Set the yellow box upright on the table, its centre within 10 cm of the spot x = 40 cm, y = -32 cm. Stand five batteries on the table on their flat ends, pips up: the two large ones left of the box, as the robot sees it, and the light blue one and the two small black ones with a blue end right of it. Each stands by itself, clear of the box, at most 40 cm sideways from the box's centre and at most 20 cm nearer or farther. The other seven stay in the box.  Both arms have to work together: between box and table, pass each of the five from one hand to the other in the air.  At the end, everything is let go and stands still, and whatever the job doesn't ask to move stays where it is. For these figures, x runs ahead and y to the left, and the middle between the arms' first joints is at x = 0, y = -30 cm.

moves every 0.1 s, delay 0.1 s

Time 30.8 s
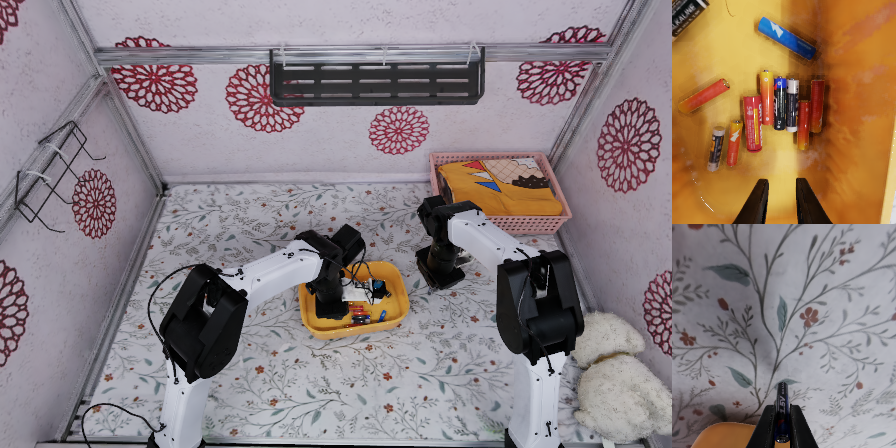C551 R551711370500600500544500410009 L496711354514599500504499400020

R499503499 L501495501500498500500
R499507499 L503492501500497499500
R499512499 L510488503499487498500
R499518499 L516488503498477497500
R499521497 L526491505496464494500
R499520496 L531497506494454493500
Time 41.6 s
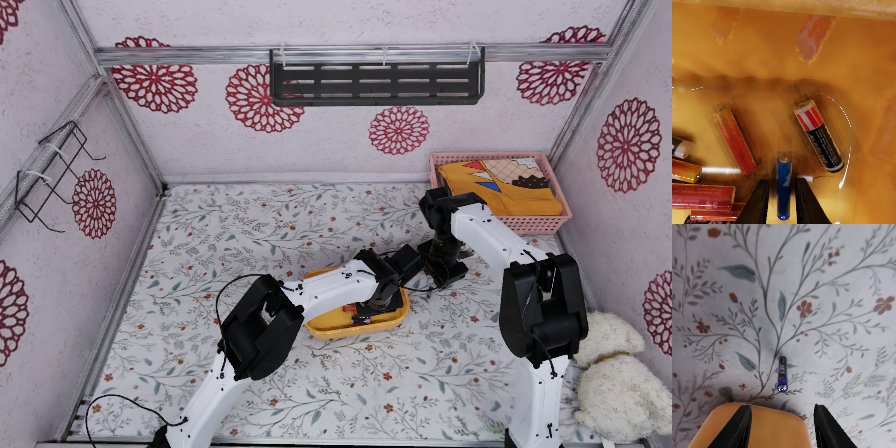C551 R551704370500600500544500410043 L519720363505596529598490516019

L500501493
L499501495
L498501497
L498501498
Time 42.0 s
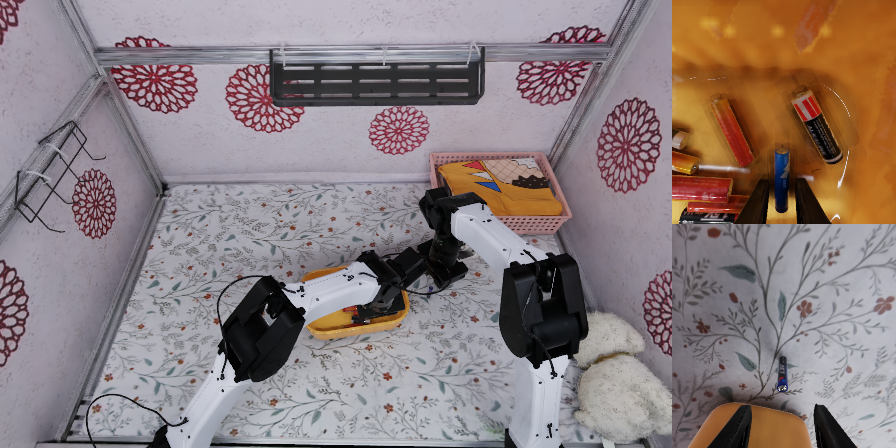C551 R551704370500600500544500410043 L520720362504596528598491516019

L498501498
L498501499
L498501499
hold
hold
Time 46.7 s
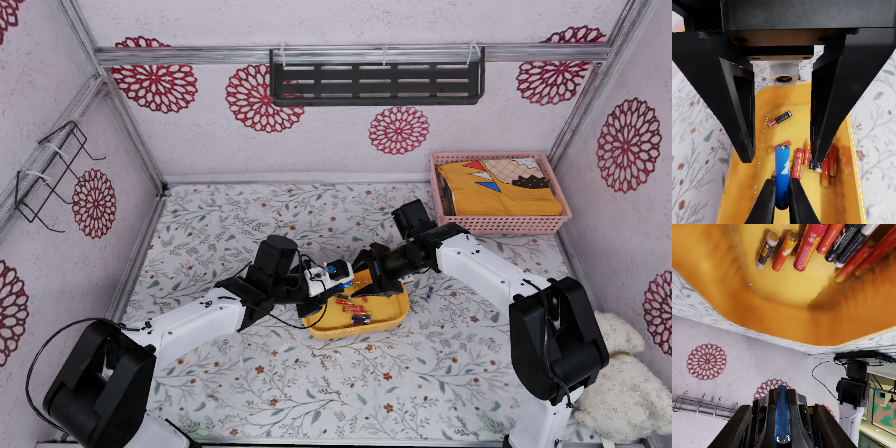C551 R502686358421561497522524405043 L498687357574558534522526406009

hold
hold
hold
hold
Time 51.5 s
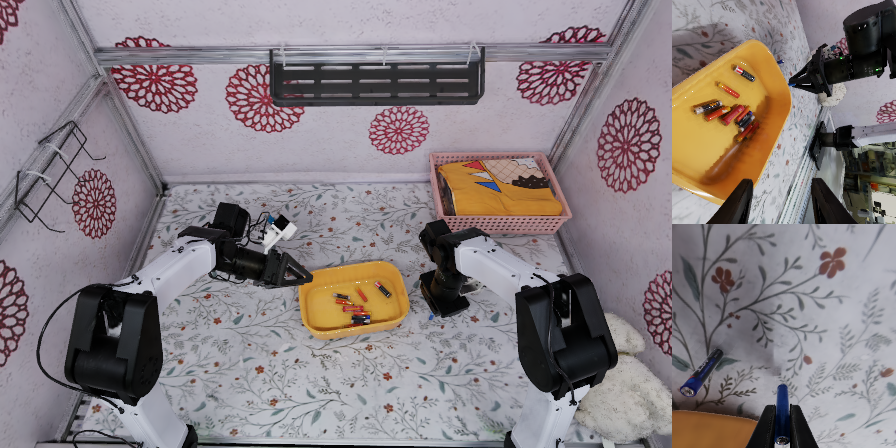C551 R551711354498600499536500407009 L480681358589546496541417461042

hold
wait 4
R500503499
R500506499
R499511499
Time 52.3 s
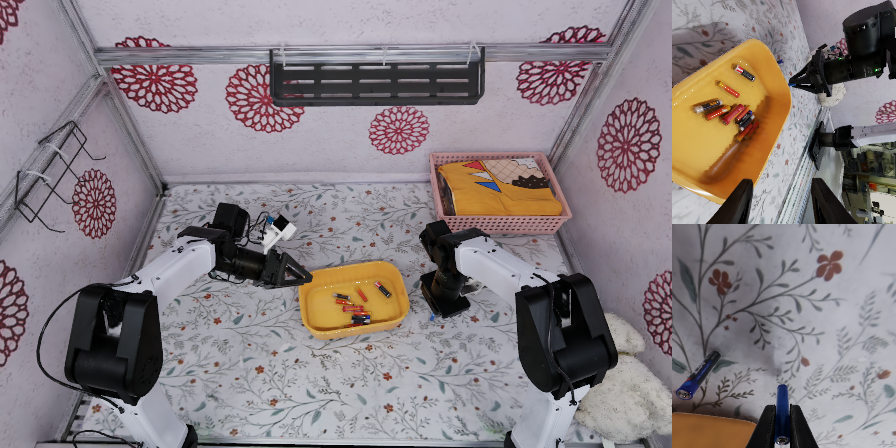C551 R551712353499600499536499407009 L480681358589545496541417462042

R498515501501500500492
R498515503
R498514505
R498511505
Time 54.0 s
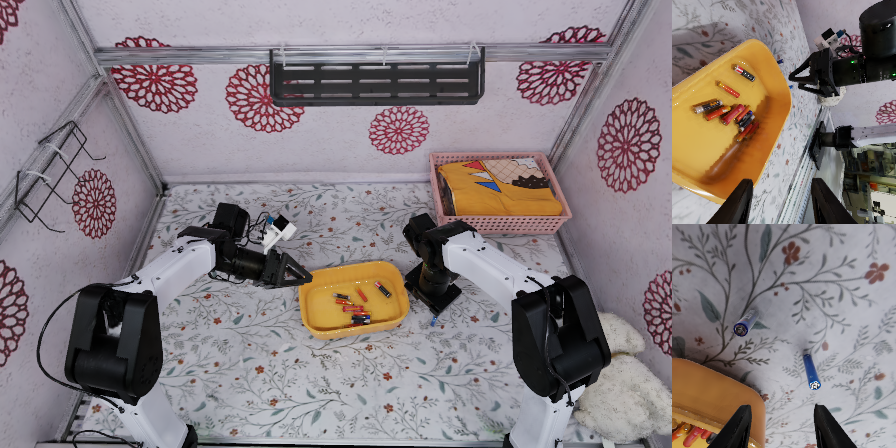C551 R544705356503600504569501428039 L480681358589545496541417461042

R471476517511446493489
R470477518511446492500
R469479519511445490500
R469482519511445489500
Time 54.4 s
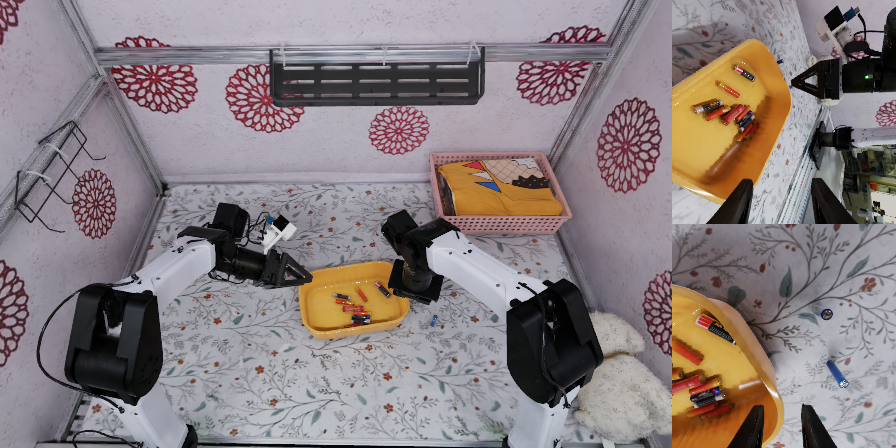C551 R534699359505599516598499480025 L480681358589545496541417461042

R468484519511446488500
R468483520511446488500
R469487522511450489500
R471493522511453489500
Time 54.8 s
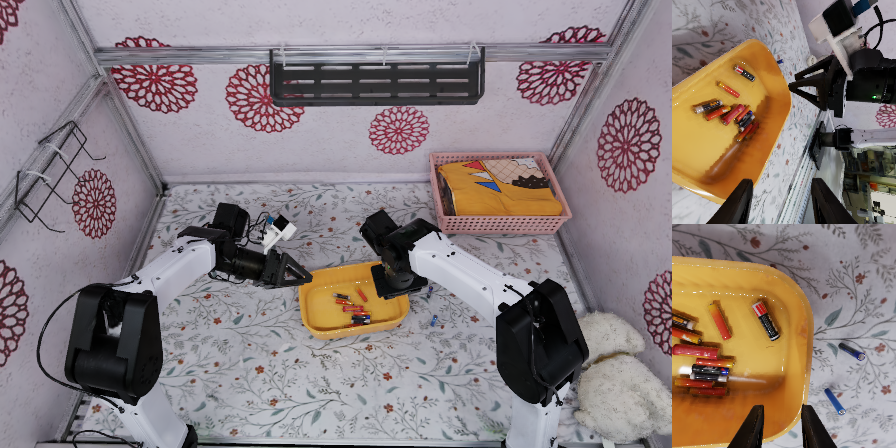C551 R527697361506597524596488526025 L480681358589545496541417461042

R481512522509465492500
R489529522508475495500
R496538520506485498500
R498540517505491500500
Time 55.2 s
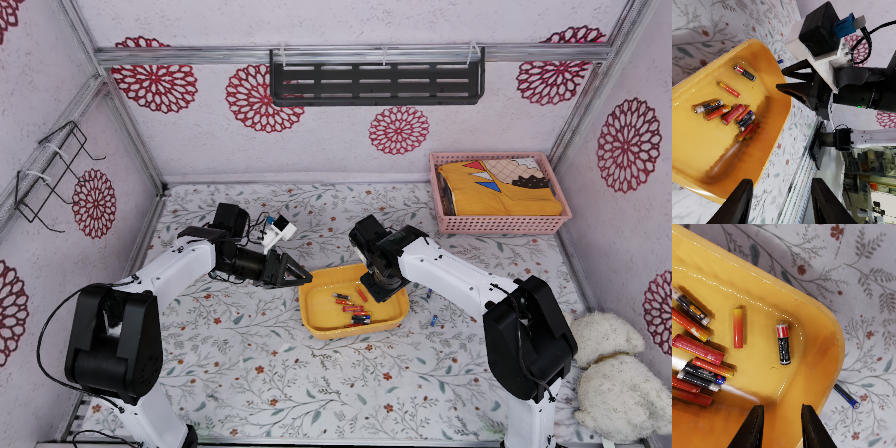C551 R524705365506595529579477557025 L480681358589546496541417462042

R496525518506496503500
R494510518506498505500
R492499516506499505500
R492496513505499504500
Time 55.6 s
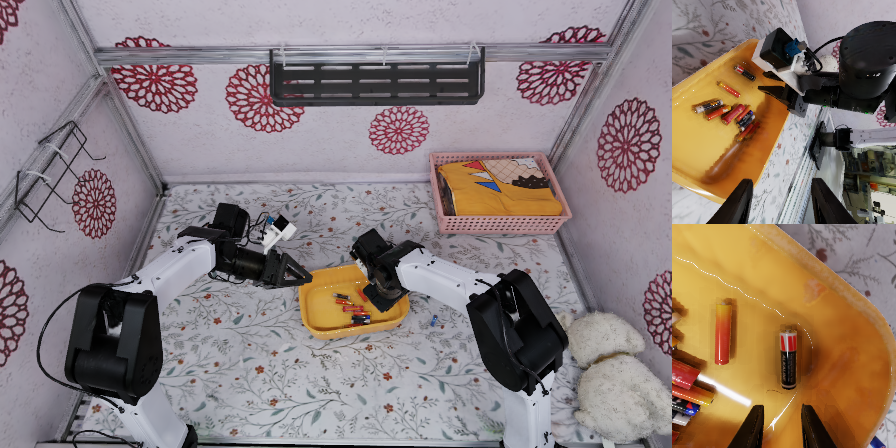C551 R525713367506595531577476560025 L480681358589546496541417462042

R493497509503499503500
R494498507503500503500
R495498507503500503500
R495498507503500503500
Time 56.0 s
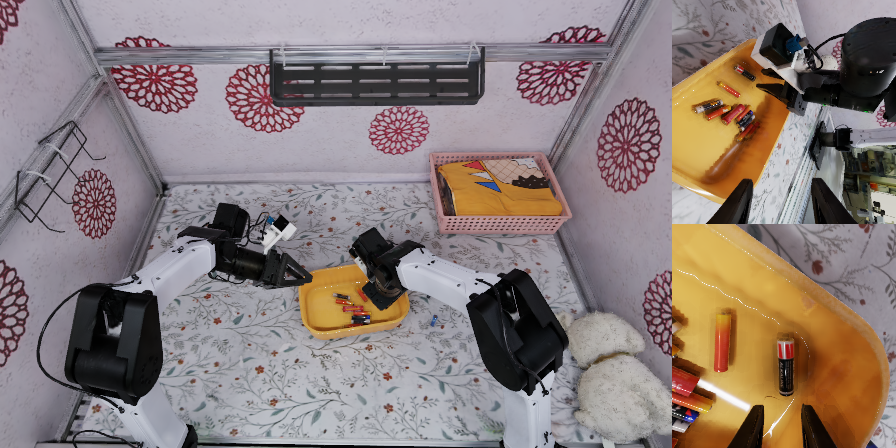C551 R524713368505594532576476560025 L480681358589546496541417462042

R496498505502500502500
R497499503
R498500501
R499500501
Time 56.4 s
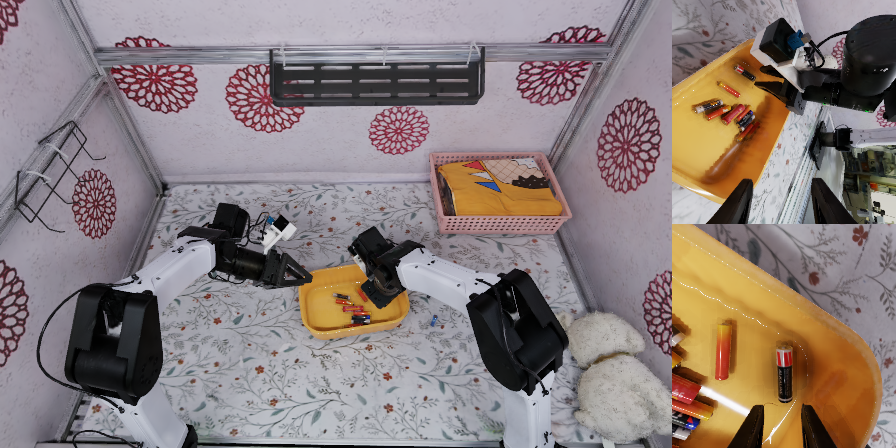C551 R523712369504594534577475559025 L480681358589546496541417462042

hold
hold
hold
R498502502502499500500
R497503504504497500500
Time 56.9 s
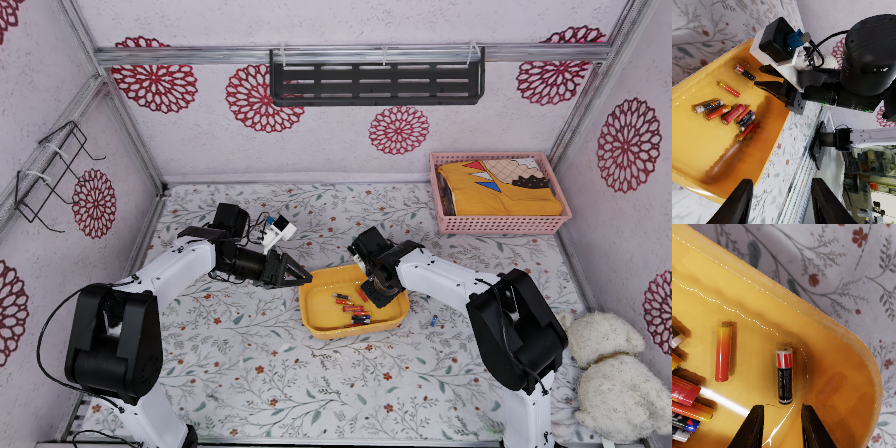C551 R523712369503594535577475559025 L480681358589546496541417462042

R497508506506496499500
R498512507507495498500
R500512507506496498500
R501511507505497498500
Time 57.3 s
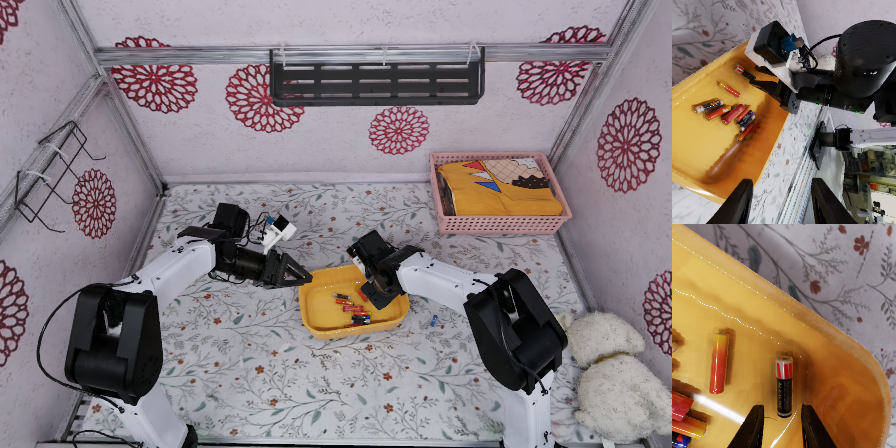C551 R523716371502592539575472561025 L480681358589546496541417462042

R501509506504499499500
R501508504503499499500
R502508503
R503508503
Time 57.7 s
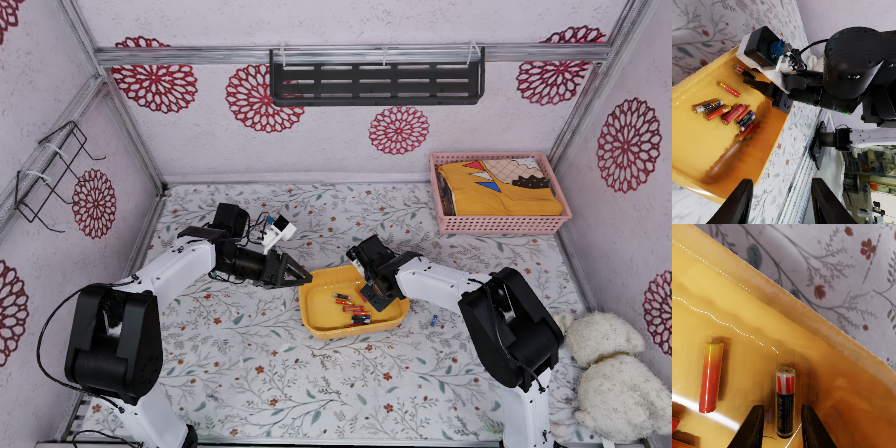C551 R523718372502591541574471561025 L480681358589546496541417462042

R503507502
R504506500
R504504499
R505504499
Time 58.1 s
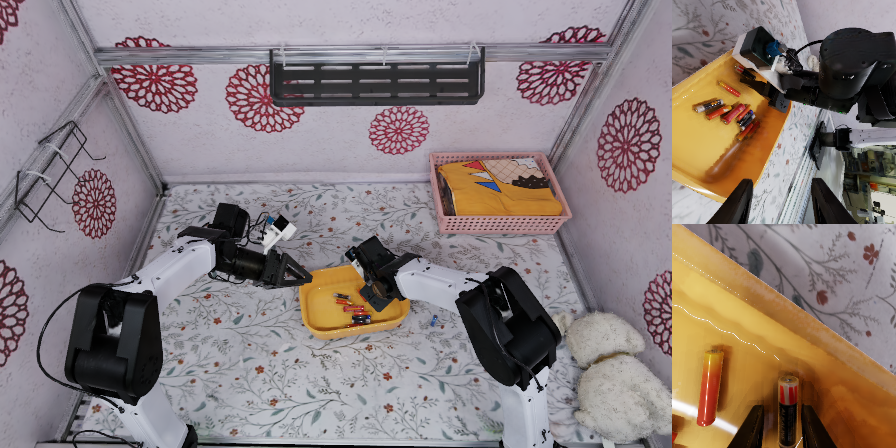C551 R522719373501591542573471561025 L480681358589546496541417462042

R505504499
R505504499
R505503498
R504503498
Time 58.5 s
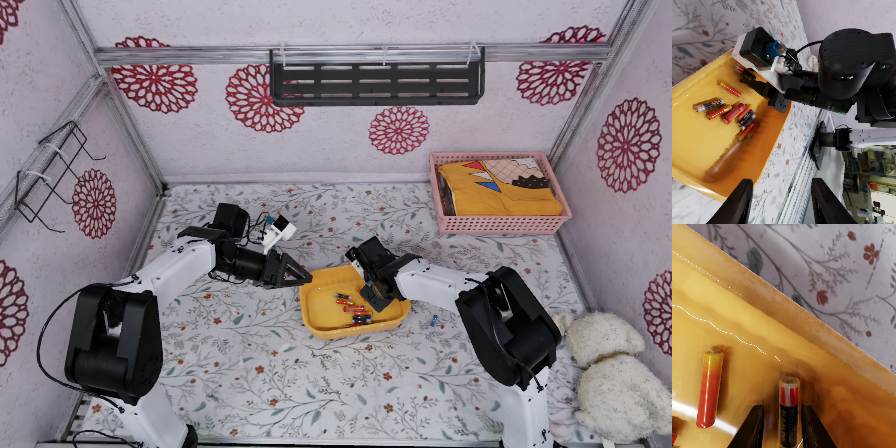C551 R522719373501590543573470561025 L480681358589546496541417462042

R503502499
R503502499
R503502499
R503502499
R503501499
R503501499
R502501499
R502502498
R502502498
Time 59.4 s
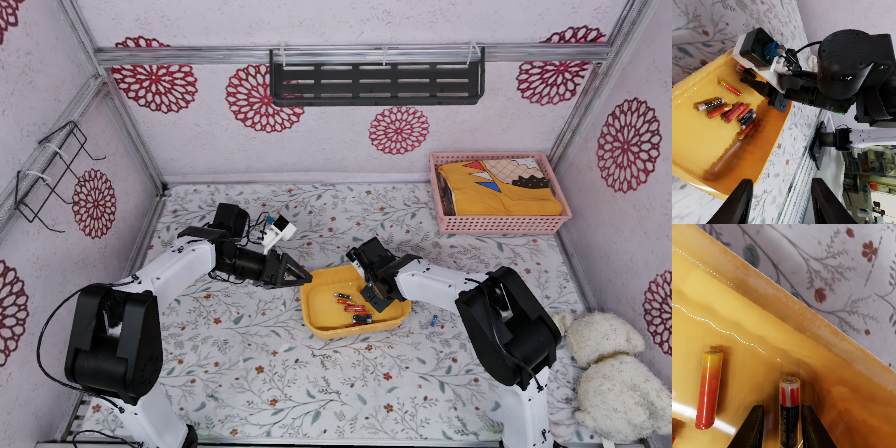C551 R523719373502590543573469561025 L480681358589546496541417462042

R501501498
R501502498
R501501498
R501502498499500500475
R501502498499500500475
R498501498499500501488
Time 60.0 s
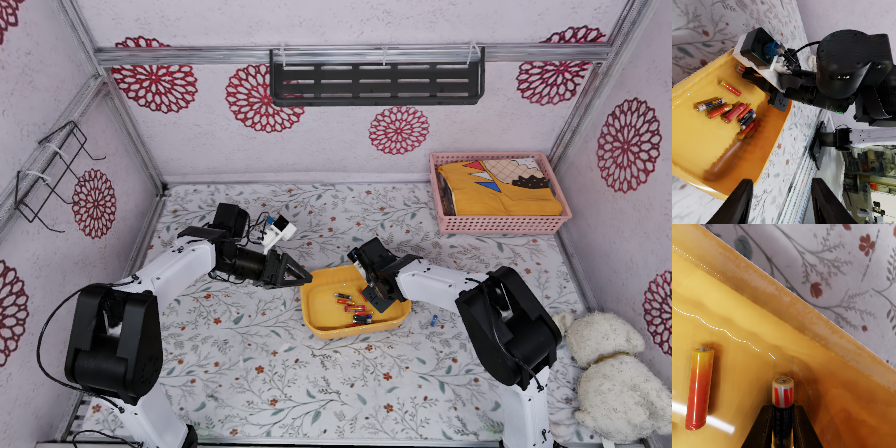C551 R524720373504590543573468560013 L480681358589546496541417462042

R497502498499499501488
R497500498499499501488
R497499498 L501500500
R495491499501499502490 L503499500493497501500
R494482500502499503490 L505499500486493501500
R490469497503497505490 L510497501473487501500
R486455494504494507490 L514496501464482502500
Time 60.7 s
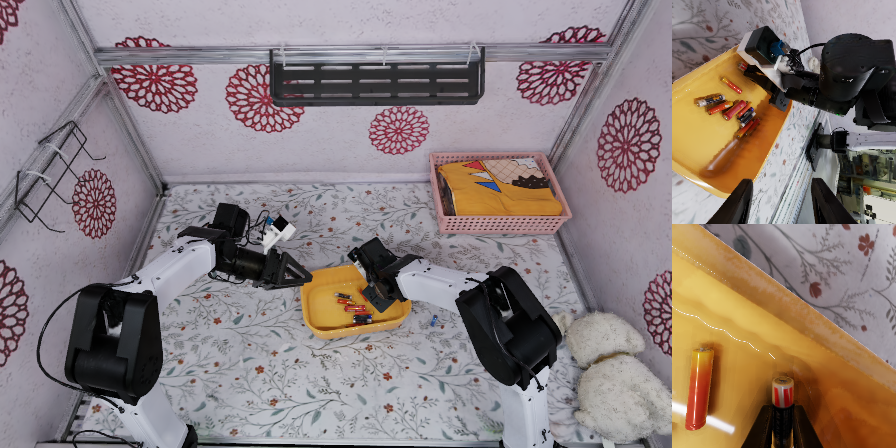C551 R524720373504591542573469561013 L480681358589546496544414473042

R479443488506485513490 L518494501457479502500
R472434487509477519490 L519493503453477502500
R467434484512468524490 L519491505452474503500
R461435485515462527490 L519490506451473503500
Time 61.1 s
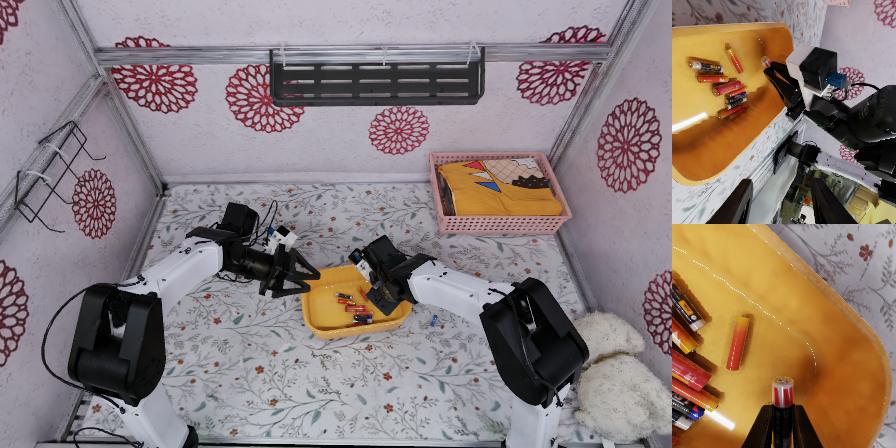C551 R523710366493591541568474569013 L484681357588547494547413515042

R460438486519458528490 L520490506451473503500
R458436488523457528490 L519489506450473503500
R458437490525459526490 L520491507453474503500
R460437493526463525490 L522494506455474503500
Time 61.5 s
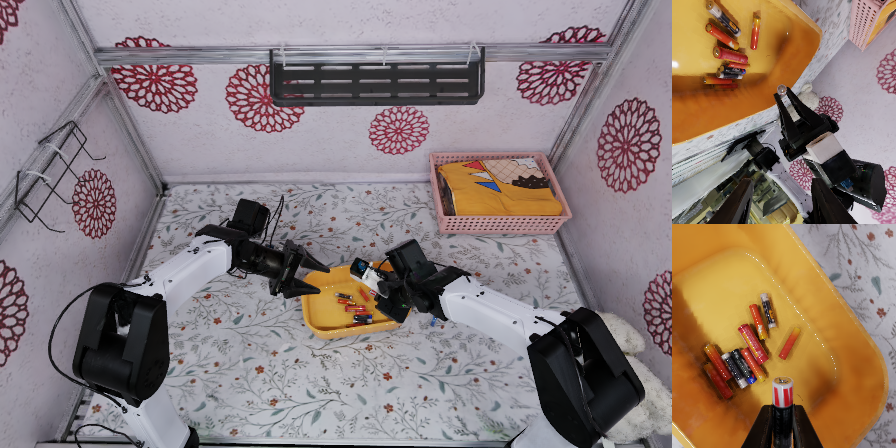C551 R517700358457582539542480589013 L490680358587548493539438568042

R466444497523472520490 L526499504465480502500
R472451500519480516490 L529503504474484501500
R478457504516487513490 L530507505485490501500
R482462505513491511490 L529511504491493501500
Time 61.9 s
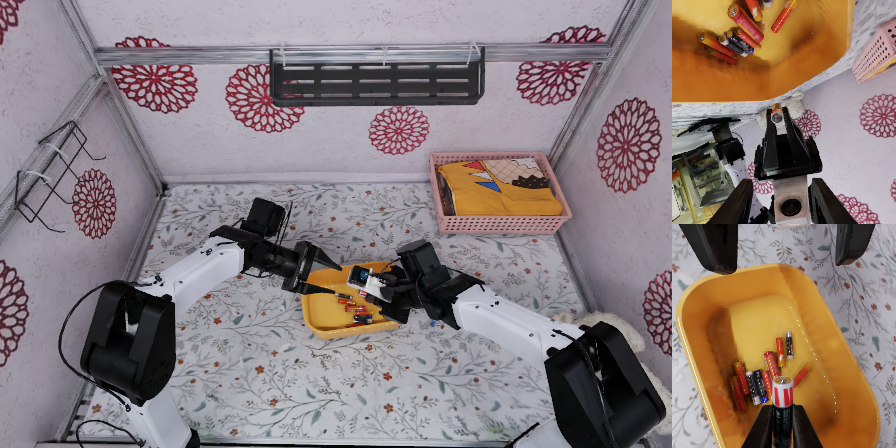C551 R512695356442573536527475593013 L497680358587549493529460587042

R485464505512494510490 L524511504495495500500
R487465506511495509490 L519509503497496500500
R487466506511496509490 L513505504499497500500
R489469505510497508490 L509501504
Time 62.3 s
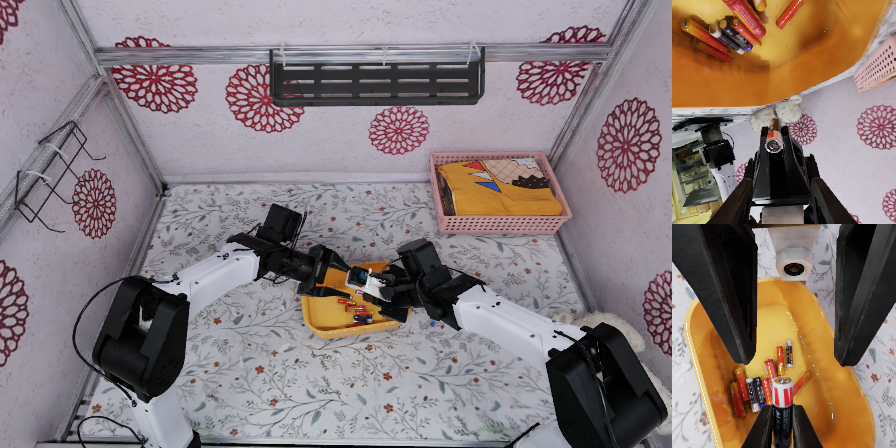C551 R510692356438569537524472593013 L504684358587549493526466590042

R492478505507498506490 L506500502
R495488503504499503490 L505500501
R497496502 L504500500
R498499501 L504501499
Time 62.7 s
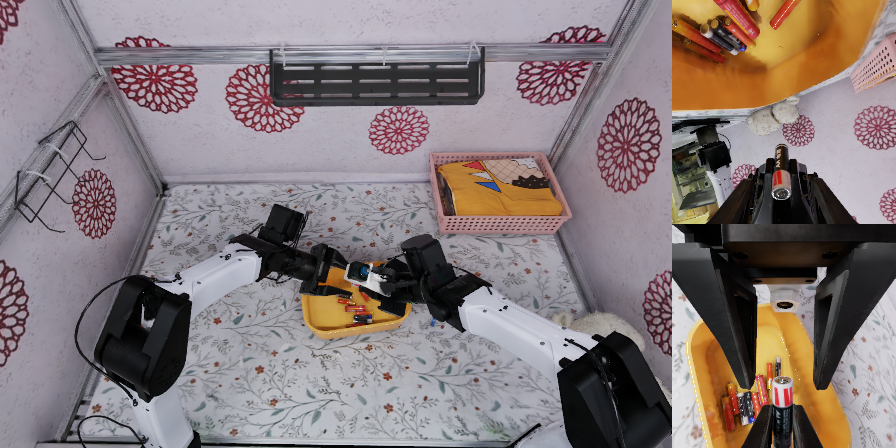C551 R509686357434563540524467591013 L504684358587549494525465590042

R500499502 L503501499
L502501500
hold
hold
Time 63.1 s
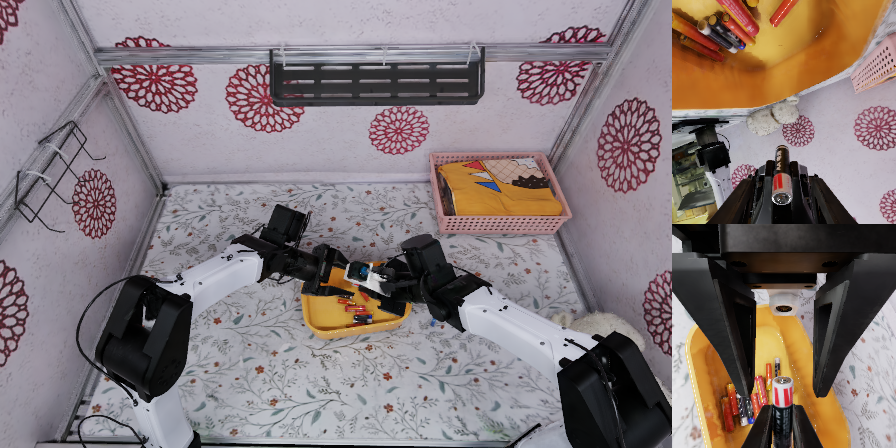C551 R509686357434563540524467591013 L505684358587549495525466591042

hold
hold
R501502500
R501503500
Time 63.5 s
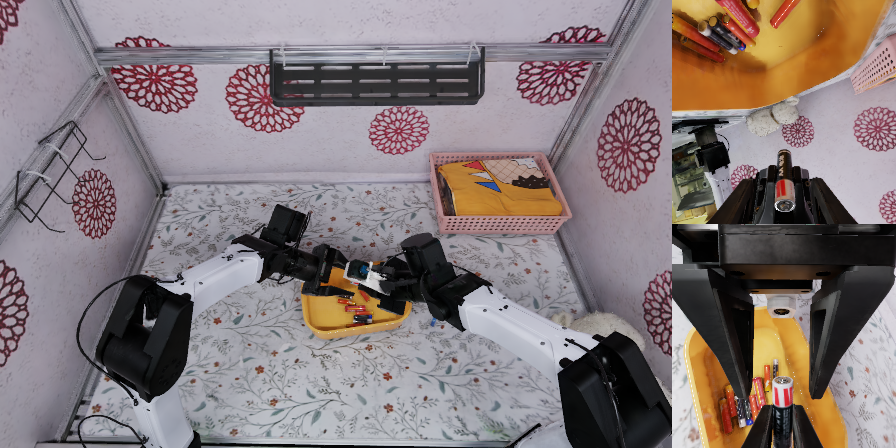C551 R508685358433563541524466591013 L505684358587549495525466591042

R501503500
R501502500 L500499500500500500460
R501502500 L499499500500500500460
R501502500 L499498501500500500480
R501502501 L498498501500500500488
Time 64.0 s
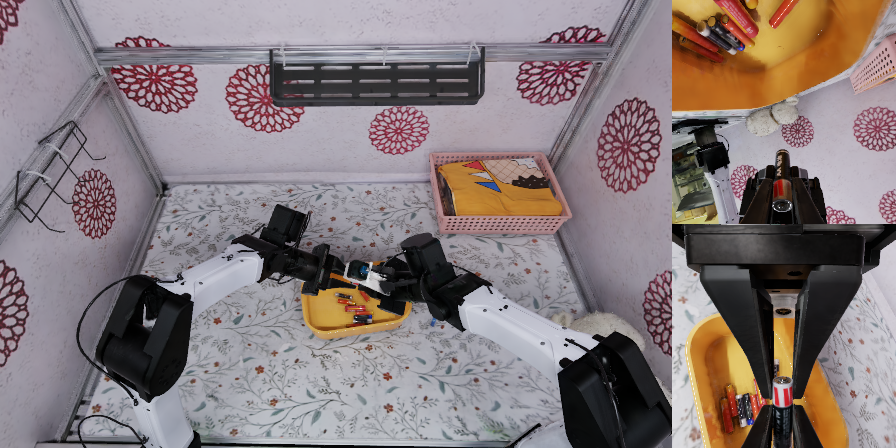C551 R508686357433563540524467591013 L505684359587549495525466591013

R501502501 L499498501500500500488
R501502501 L498498501499500500488
R501502501499500499520 L498498501
R500502500499500500520 L499498501
R500502500499500500516 L499498501
R499502498 L499497502
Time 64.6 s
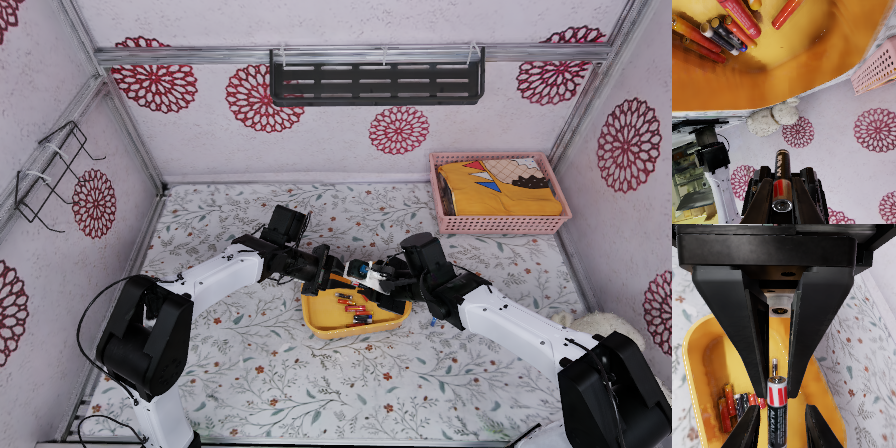C551 R509685358434563541524466591031 L505685358587549494525467591013

R500502498 L500495502
R500502499 L500495502
R501499498 L500496501
R502497496 L500497500
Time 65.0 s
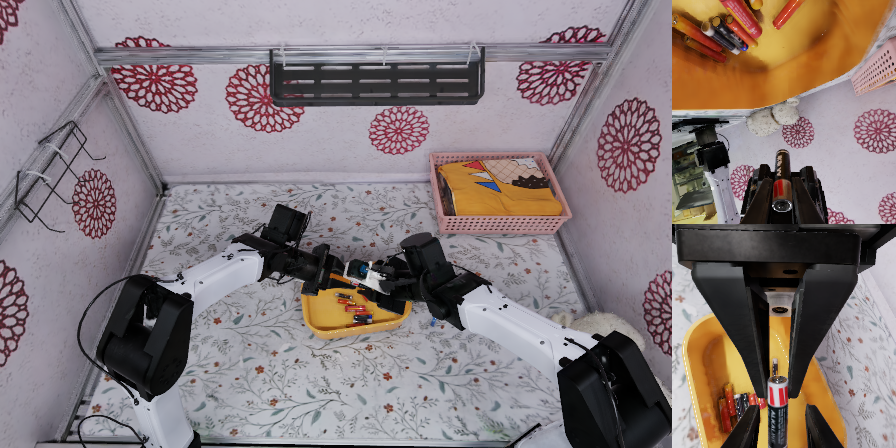C551 R509686358434563541524466591031 L505684358587550494525467591013

R506493493498499498500 L493495500
R510489491497499496500 L486493501501500501490
R513500495493497486500 L470495503502498510490
R516512500489496478500 L457496504503496518490
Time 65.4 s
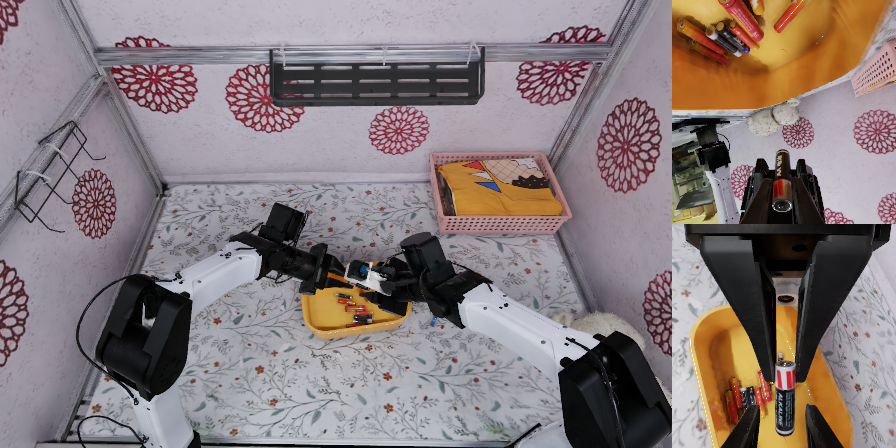C551 R510686357436567538523470592031 L503684359586551494525468591013

R518535505482493467500 L443505504504494531490
R523561504474491458500 L432513502504493542490
R527572498472489457491 L426520499503496551490
R529569492473488460491 L421524498501499556490
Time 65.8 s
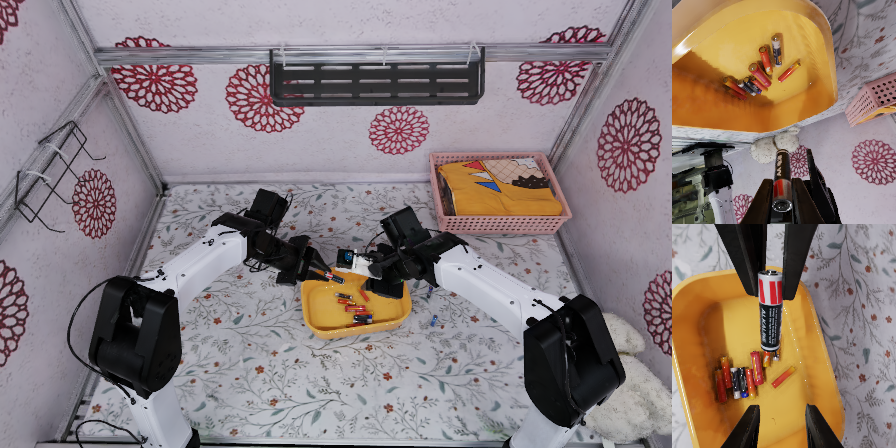C551 R511694364456586523511479597030 L489685364570571502527471592013

R527551485480489470494 L420528497498502557490
R522535485486492480500 L418537496495504558490
R516519484491494488500 L428549493492505549490
R510508488495496493500 L439552491493505541490
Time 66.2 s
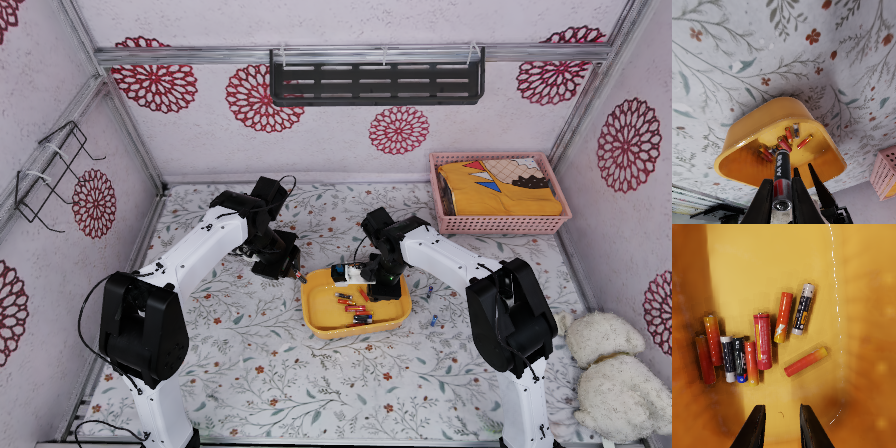C551 R516710364480598503500497600023 L471691367529596505539483590013

R506504491497497496500 L458546492495504527490
R504502492497497497500 L471542493497503518490
R504502491497497497500 L482528496499502511490
R503502491497497498500 L487517498500501508490
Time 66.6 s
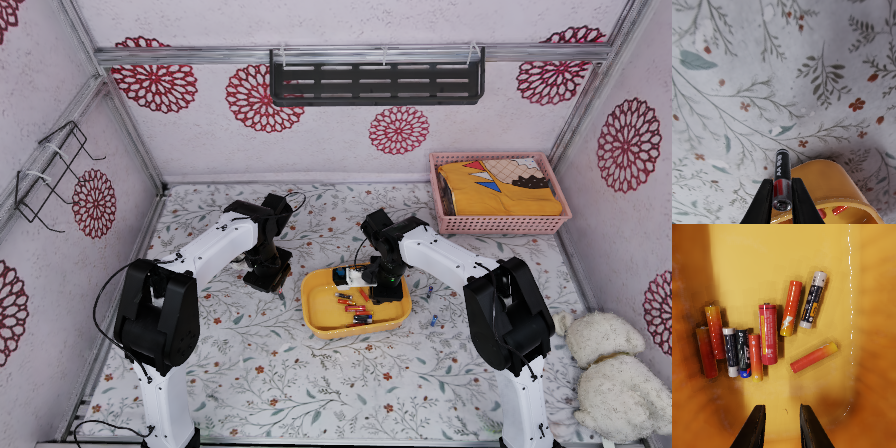C551 R518711364482598502499498600023 L461704366506600499545498589013

R503502492497498498500 L490509499501501506490
R502502493497498498500 L490507497500501506490
R502502494498499498500 L490507495499501506490
R501502496 L490507494498500506490
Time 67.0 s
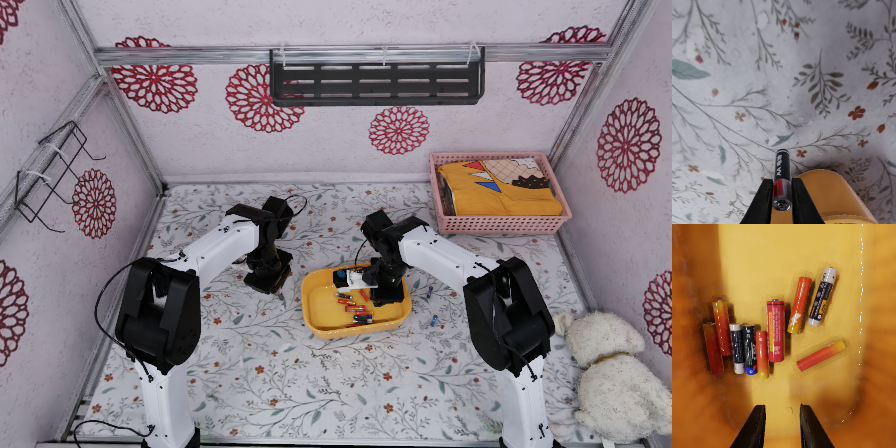C551 R518711362484599500497500600023 L460706367505600501546497589013

L492505494498500505490
L494503496499500503490
L496502496
L498501497
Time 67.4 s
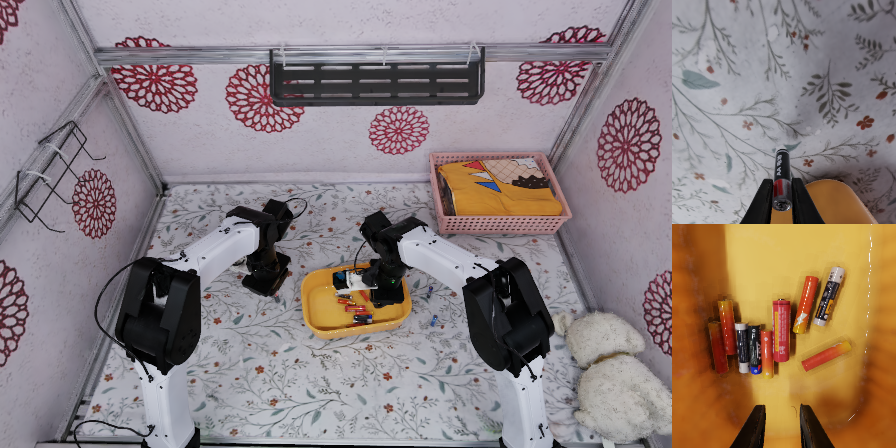C551 R518711361484599499497500600023 L458707366501600500546499589013

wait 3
R502504499 L501502500
R503506498 L501505500
R504512498500502500500 L500511500
R504515498 L500515501
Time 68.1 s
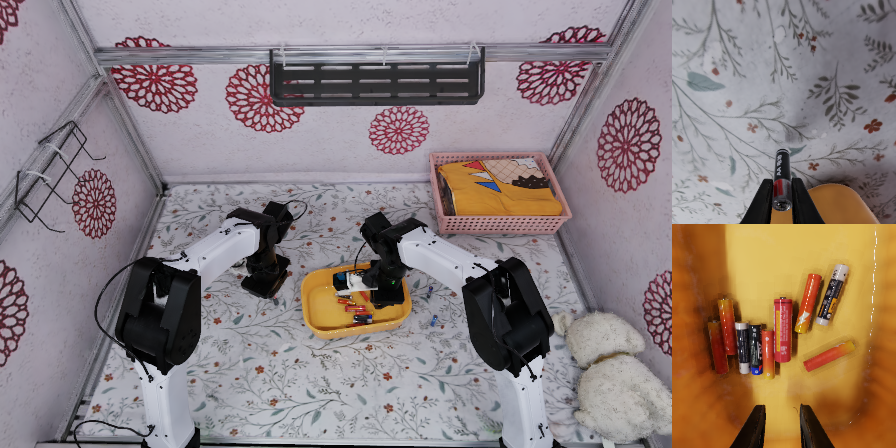C551 R519713361485599499497501600023 L457708365500600500546501589013

R503515501 L501516502
R501513503 L502515503
R500512504 L502513504
R500513503 L502510504
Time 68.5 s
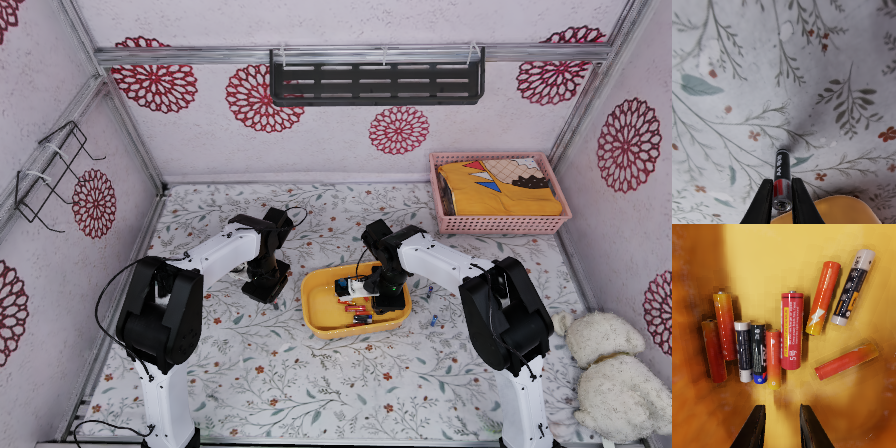C551 R519717360485599498497501600023 L457712364500600499546501589013

R501511503 L502509504501500499536
R501509503 L502508504501500499536
R501505503 L502501504500500499526
R501503502 L502491503
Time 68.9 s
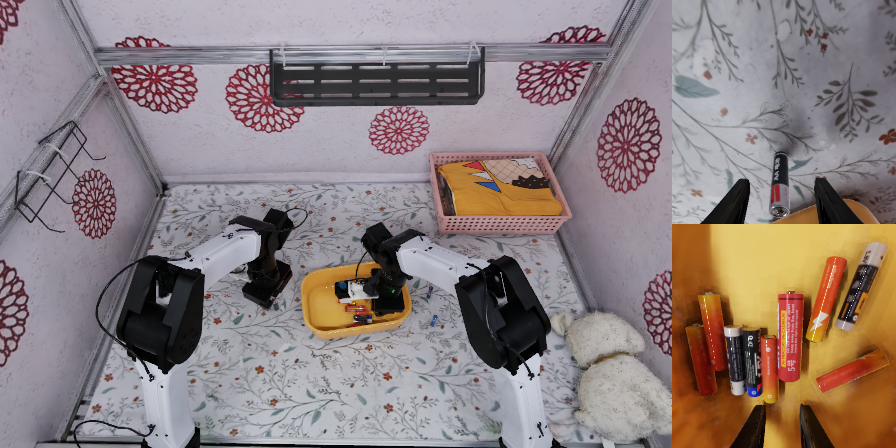C551 R519720360485599499497501600023 L457713364500600500546500589047

R501503501 L502477503
R502503500 L502466503
R502503500 L502465502
R502502500 L501469499
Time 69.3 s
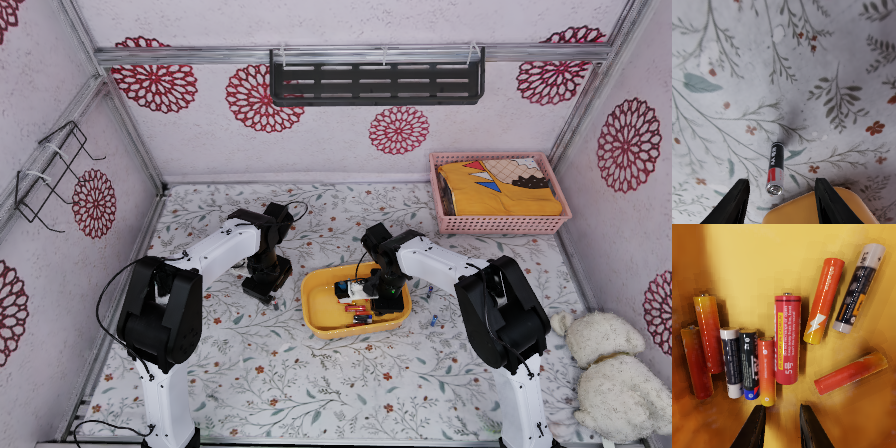C551 R519720360485599499497500600023 L458708366500600499546501589048

L500478497
L500483498
L501486500
L502486502503500498500
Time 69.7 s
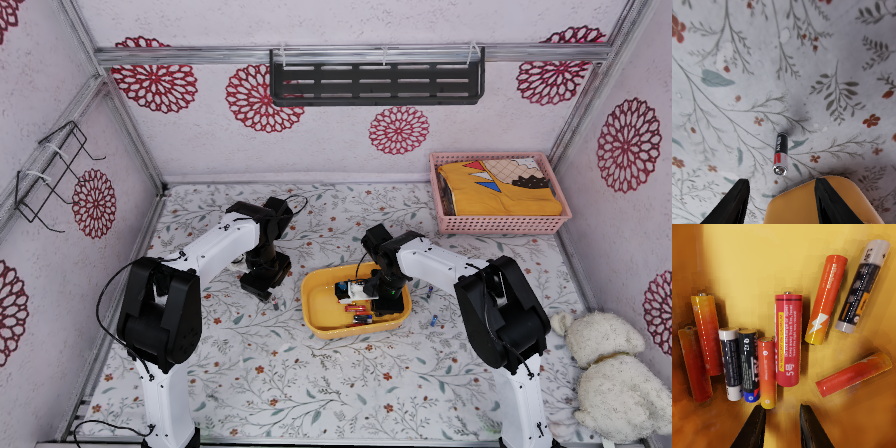C551 R519721360485599499497500600023 L457705364499600497546503589048

L502486504504500498500
L502486504504500498500
L503487504503500498500
L502492503
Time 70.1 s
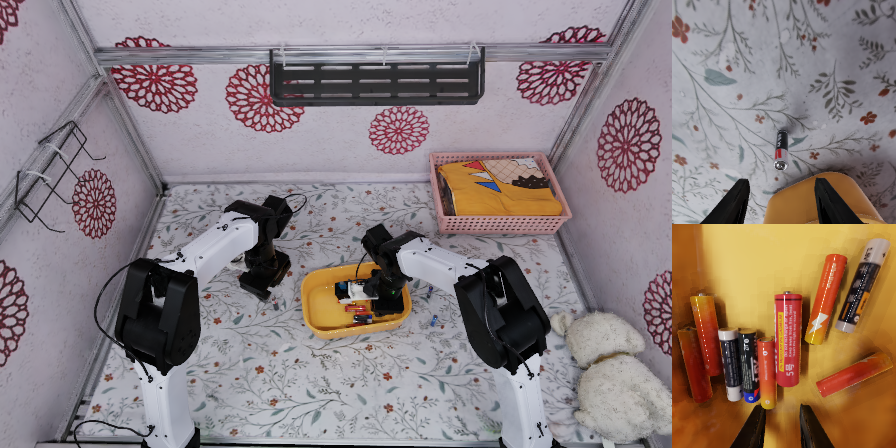C551 R519721360485599499498500600023 L457703365499600498546502589048

L501498501
L500501498
L500502498
L500502499
